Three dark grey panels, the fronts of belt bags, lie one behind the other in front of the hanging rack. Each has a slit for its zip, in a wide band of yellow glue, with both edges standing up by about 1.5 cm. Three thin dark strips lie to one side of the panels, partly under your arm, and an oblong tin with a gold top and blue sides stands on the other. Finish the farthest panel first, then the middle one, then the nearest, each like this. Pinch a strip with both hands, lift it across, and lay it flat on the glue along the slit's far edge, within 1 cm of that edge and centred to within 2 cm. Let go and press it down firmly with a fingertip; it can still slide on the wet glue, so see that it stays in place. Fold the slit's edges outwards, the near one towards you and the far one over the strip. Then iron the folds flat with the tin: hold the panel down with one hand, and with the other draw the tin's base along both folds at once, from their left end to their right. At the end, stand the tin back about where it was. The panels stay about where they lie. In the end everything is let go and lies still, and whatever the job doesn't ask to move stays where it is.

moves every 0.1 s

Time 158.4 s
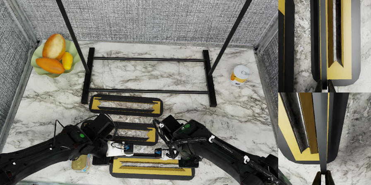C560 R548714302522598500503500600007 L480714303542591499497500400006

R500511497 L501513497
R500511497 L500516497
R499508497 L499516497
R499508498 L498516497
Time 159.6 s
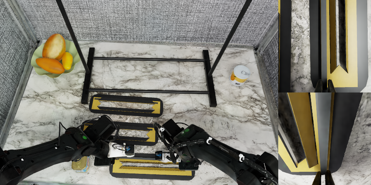C560 R549719302522598501503498600007 L481719303543590499496501400006

R497503497 L496510496
R497503497 L496509496
R497502497 L496507497
R498501497 L497504497
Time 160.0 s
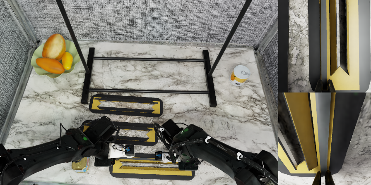C560 R549720302523597500503499600007 L481720303543590499496501400006

R498500498 L497503498
R498500498 L497502498
R498500498 L498502499
L498501499
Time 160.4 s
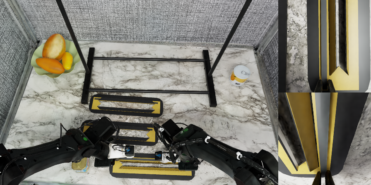C560 R549720301522597499503500600007 L480721303543590499497500400006

L498501499
hold
hold
hold
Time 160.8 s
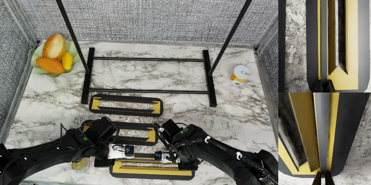C560 R549720301522598499503501600007 L480721302542591498497500400006

hold
L500500500500500500509
hold
hold
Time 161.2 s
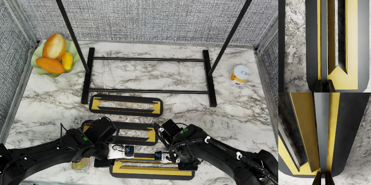C560 R549720301521598499503501600007 L480721302542591498497499400006

hold
hold
R501499501501500499514 L500499500500500499514
R501500501501500499505 L500499500500500499505
L502498501
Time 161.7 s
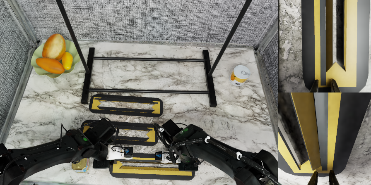C560 R550720300523597498504501600014 L478722301540592497497498400014

R498500502 L506496503501501497495
R497500502 L506496503501501497500
R497501502 L506496503501501497500
R498501502 L506496503501501497500
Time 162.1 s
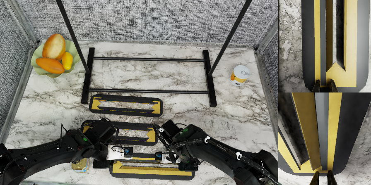C560 R549720300523597498504501600012 L478722301540592497497498400012

R498501502 L506496503501501497500
R498500502 L506496503501501497500
R498500502 L505496502
L504497501
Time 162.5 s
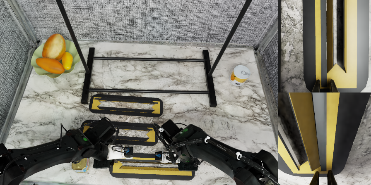C560 R549720301523597499504500600012 L479722301541591497497498400012

L503497501
L502498501
L502498501
L501498501
L501499501
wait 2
R500495500 L500495501
R500490500 L500490501
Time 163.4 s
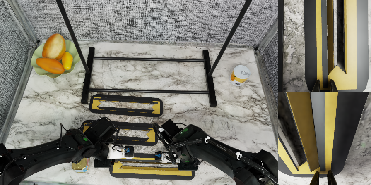C560 R549720301522597499504500600012 L480721302542591498496499400012

R500482499499504503500 L500483500500500501500
R501476499498507504500 L499479498500500502500
R502478496495514507500 L500480497500500504500
R504484493492519509500 L500485496499499506500
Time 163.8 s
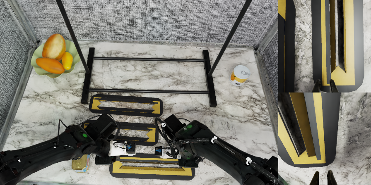C560 R548714303517598499510499600012 L482715303543590498496500400012

R504489489491523511495 L501492495499499508495
R502491487491524513495 L501496496499498509495
R499491487491524514495 L503499497499497510495
R499492488491525515500 L505502498499496510500
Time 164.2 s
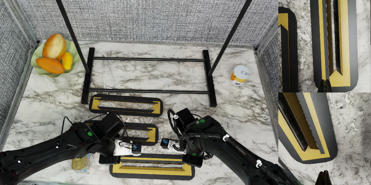C560 R550712301505599490532508595000 L487711303540592498493501400000

R498493488491525515500 L507504498499496510500
R498494487491525516500 L508504498499495510500
R498496485491525516500 L511504499499495510500
R499498483490525516500 L512504499499495510500
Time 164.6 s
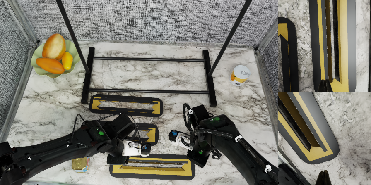C560 R552710300488598486552518584000 L493710302536593498493500400000

R498498483490524516500 L513505500500495510500
R497498485490524516500 L512507500500496511500
R496498485491524517500 L512508500500496511500
R496499486491525517500 L512508500500496511500
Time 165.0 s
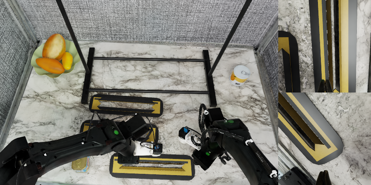C560 R553710297472595485567531567000 L501709302531595498494500400000

R496499486491525517500 L511509499500495511500
R495499488491524517500 L510509499500495511500
R495500488491524518500 L508511499500495511500
R494500489492524518500 L507511500501496511500
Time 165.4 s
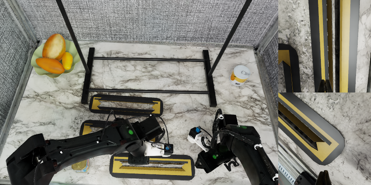C560 R555711294456589487577544547000 L508710302526596498494499400000

R494501491493524518500 L505512500501496511500
R493500493493524518500 L504513500501496511500
R493501495494524518500 L501514500501496511500
R493502497494524518500 L499515501501496511500
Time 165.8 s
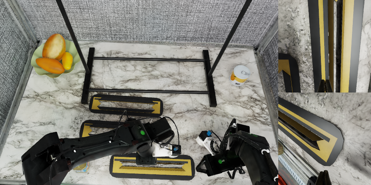C560 R555713292442582494578557524000 L513712302522598498495499400000

R492503499495523517500 L496516500501497510500
R493503501495521516500 L494516501501497510500
R493503502497516513500 L492518501501497509500
R494502503498511510500 L492518501501497508500
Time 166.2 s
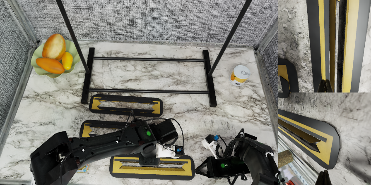C560 R555715291434575501575566508000 L514714302518598498496499400000

R494501503499507507500 L491516500501497507500
R495501503500505506500 L492515501501497506500
R495501502500505505500 L492516500501498505500
R496502501499504505500 L491518501501498505500
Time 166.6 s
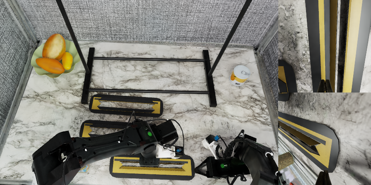C560 R554716291432574503574567506000 L514716302517599498496498400000

R496501500499504505500 L491519500501498506500
R496501500499504505500 L489520499501498506500
R496500500499503504500 L489518499501498506500
R495499500499503504500 L488516499501498506500
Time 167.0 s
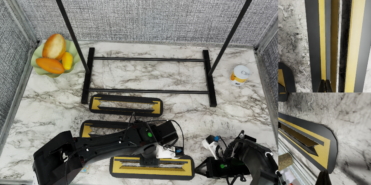C560 R554717291432574504574567505000 L514718302517598498496499400000

R495498500499503505500 L489514500501498506500
R496498500499504505500 L489514499501498506500
R496498499499503504500 L488514499501498507500
R497499500499502503500 L489512499500498506500
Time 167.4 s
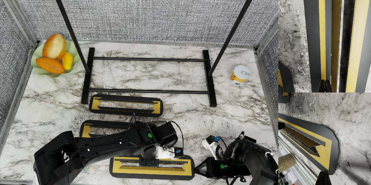C560 R553717291431572505572569504000 L513719302515599499497499400000

R498499500 L493508500500498504500
L495503500
L498500500
hold
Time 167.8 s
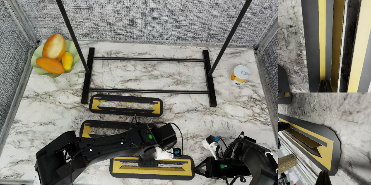C560 R553716291429571505571571503000 L512721302513599499498499400000

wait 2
R500502499 L500499500
R499505499 L500500499
R499510498 L500502499
R498514499 L500503498
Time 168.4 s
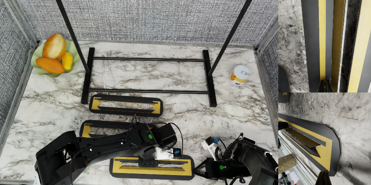C560 R552718290429570504570571501000 L512721302512599499498499400000

R499514500 L500504498
R500513503 L501505498
R503510504503500497500 L499508497500501501500
R503509504503499497500 L496512496500501503500
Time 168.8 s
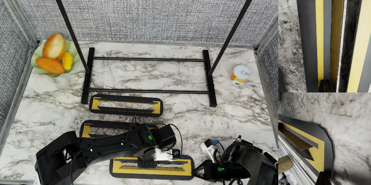C560 R552721290429570504570571500000 L511722301511599498498499400000

R504508503502499496500 L491517495499500505500
R506509502502498495500 L487521494498500507500
R507509502502497494500 L484524493497500509500
R508510501502497493500 L483527492496500509500
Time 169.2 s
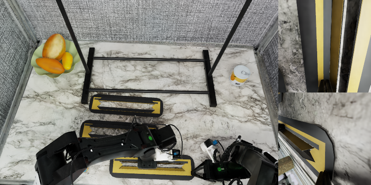C560 R552721290428569505569572499000 L511722301511599499498499400000

R508511501502497492500 L482529491496500510500
R509511501502497492500 L481530491496500510500
R509511501502496492500 L479531490495500511500
R510512501502496491500 L477534489495500512500
R510512501502496491500 L475536488495500513500
R510513501502496491500 L474537488495500514500
R510512501502496491500 L474537488494500514500
R510512501502496491500 L474537488494500514500
R510512501502496491500 L474537488495500514500
R510512501502496491500 L474537488494500514500
R510512501502496491500 L474537488494500514500
R510512501502496491500 L474537488494501514500
R510512501502496491500 L474537488494501514500
R510512501502496491500 L474537488494501514500
R510512501502496491500 L477533490495501512500
R510512501502496491500 L481528491496501510500
R510512501502496491500 L488515494497501505500
R510512501502496491500 L495501498499501500500
R510512501502496491500 L498487499499501499500
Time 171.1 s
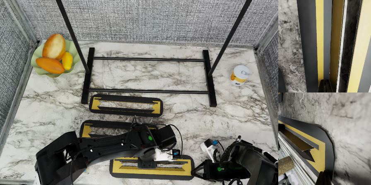C560 R552721290428569505569572499000 L511722301511599499499499400000

R510512501502496491500 L501472500500501497500
R510512501502496491500 L512466498500501492500
R510512501502496491500 L522461496500501487500
R510512501502496491500 L540463494500501478500
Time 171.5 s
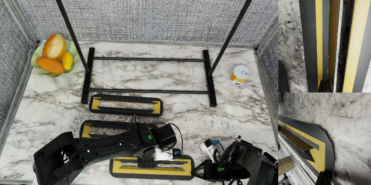C560 R552721290428569505569572499000 L511719301513599499499499400000

R510512501502496491500 L552469492500501472500
R510512501502496491500 L546475493500501475500
R510512501502496491500 L548479492499500474500
R510512501502496491500 L548479493499500473500
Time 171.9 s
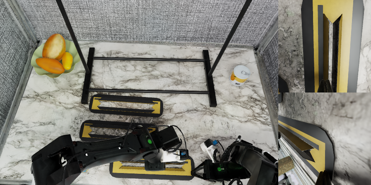C560 R552721290428569505569572499000 L522717299530595499499499400000

R510512501502496491500 L544478494499500475500
R510512501502496491500 L544477493500501475500
R510512501502496491500 L543476495500501476500
R510512501502496491500 L540478495500501478500
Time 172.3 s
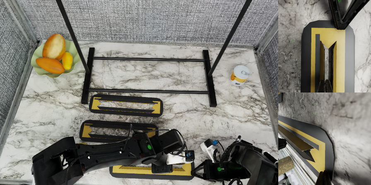C560 R552721290428569505569572499000 L531717297545589499499499400000

R510512501502496491500 L536479496500501480500
R510512501502496491500 L528481497500501484500
R510512501502496491500 L522487497500501487500
R510512501502496491500 L519492497499501488500
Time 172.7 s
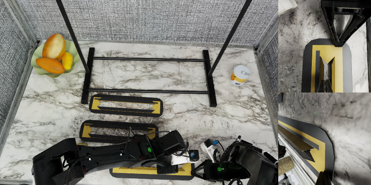C560 R552721290428569505569572499000 L537715297554584500500500400000

R510512501502496491500 L518495496499501489500
R510512501502496491500 L518496496499502490500
R510512501502496491500 L517496496500502491500
R510512501502496491500 L514499497500502492500
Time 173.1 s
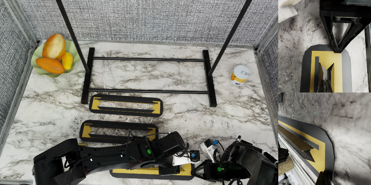C560 R552721290428569505569572499000 L539715296558581500500500400000

R510512501502496491500 L511502497500502494500
R510512501502496491500 L510501497499502495500
R510512501502496491500 L510499498499502495500
R510512501502496491500 L509496498499502495500
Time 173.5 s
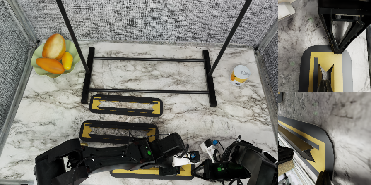C560 R552721290428569505569572499000 L540716296559581500500500400000

R510512501502496491500 L509496498500502495500
R510512501502496491500 L509496498500502495500
R510512501502496491500 L508496498500502496500
R510512501502496491500 L507497498499502496500
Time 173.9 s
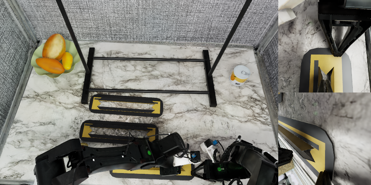C560 R552721290428569505569572499000 L541716296561579499499500400000

R510512501502496491500 L505498498
R510512501502496491500 L503499499
R510512501502496491500
R510512501502496491500
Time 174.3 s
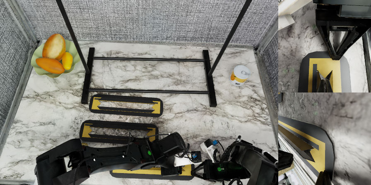C560 R552721290428569505569572499000 L542715296563578498498499400000

R510512501502496491500
R510512501502496491500
R510512501502496491500 L499501500
R510512501502496491500 L499502500
R510512501502496491500 L498504499
R510512501502496491500 L498507499
R510512501502496491500 L499508499
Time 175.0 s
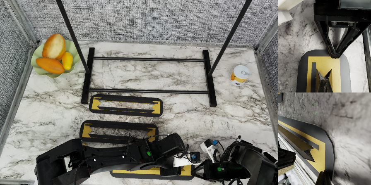C560 R552721290428569505569572499000 L542717295562578498498499400000

R510512501502496491500 L501508499
R510512501502496491500 L502507500
R510512501502496491500 L502505500
R510512501502496491500 L502504500
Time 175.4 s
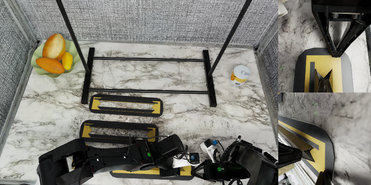C560 R552721290428569505569572499000 L541719295562578498498499400000

R510512501502496491500 L502502500
R510512501502496491500
R510512501502496491500
R510512501502496491500
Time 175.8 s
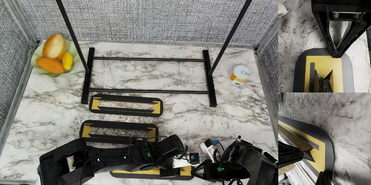C560 R552721290428569505569572499000 L542720295563578498498499400000

R510512501502496491500
R510512501502496491500
R510512501502496491500
R510512501502496491500
R510512501502496491500
R510512501502496491500 L500500501501499501540
R510512501502496491500 L500500501501499501540
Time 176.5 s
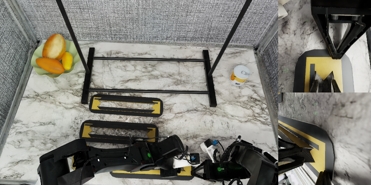C560 R552721290428569505569572499000 L542719295563578498498500400028

R510512501502496491500 L499500500500499501528
R510512501502496491500 L499500499500500501506
R510512501502496491500
R510512501502496491500
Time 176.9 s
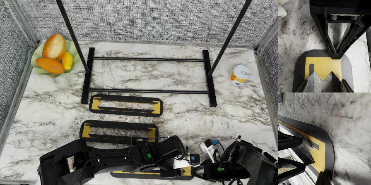C560 R552721290428569505569572499000 L542720295563578499498500400044

R510512501502496491500
R510512501502496491500
R510512501502496491500
R510512501502496491500
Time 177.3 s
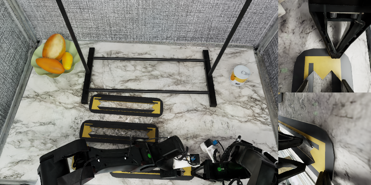C560 R552721290428569505569572499000 L542720295562578498498499400044

R510512501502496491500 L500500501
R510512501502496491500 L501500501
R510512501502496491500 L501500502
R510512501502496491500
R510512501502496491500
R510512501502496491500
R510512501502496491500
R510512501502496491500
R510512501502496491500
R510512501502496491500
R510512501502496491500 L501495500
R510512501502496491500 L501490500
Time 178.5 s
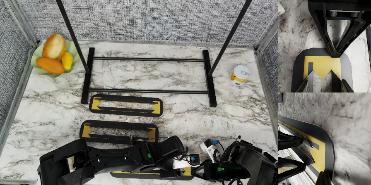C560 R552721290428569505569572499000 L542720295562579498498499400044

R510512501502496491500 L499480501499496500500
R510512501502496491500 L497471501499492501500
R510512501502496491500 L491466502498485502500
R510512501502496491500 L486461503497480502500
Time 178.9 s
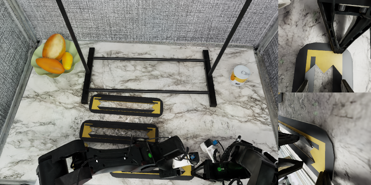C560 R552721290428569505569572499000 L539719295557582502506497400044

R510512501502496491500 L476459503496476501500
R510512501502496491500 L467463505496473501500
R510512501502496491500 L456472505495473503500
R510512501502496491500 L450480504495474504500
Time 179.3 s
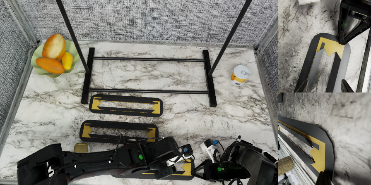C560 R552721290428569505569572499000 L532710296555583510527494404044

R510512501502496491500 L457485504496479504500
R510512501502496491500 L456487504496480503500
R510512501502496491500 L455486505497481503500
R510512501502496491500 L451487505497480503500
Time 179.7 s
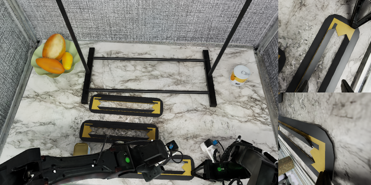C560 R552721290428569505569572499000 L518708295547587517546492412044

R510512501502496491500 L449486507497480502535
R510512501502496491500 L448487509497480502535
R510512501502496491500 L446490508497480503519
R510512501502496491500 L460492506498485502500
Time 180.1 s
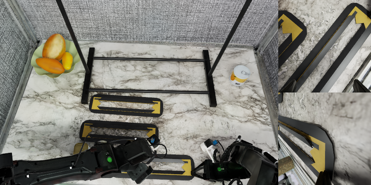C560 R552721290428569505569572499000 L505705297542588521560491420079

R510512501502496491500 L459494505498485503500
R510512501502496491500 L456495505498485503500
R510512501502496491500 L447495505497483504500
R510512501502496491500 L458494504498486503500
